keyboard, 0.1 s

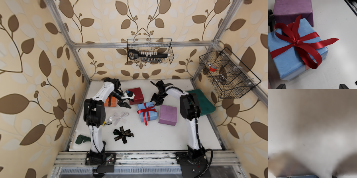R 153 860 535, -43 90 -3, 80 37 -48, 45. L -37 708 439, 75 60 -27, -32 -1 -95, 60. Camera 885, -2 77 63, 100 2 0

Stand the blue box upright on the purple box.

R> a4 r1 s9 x5
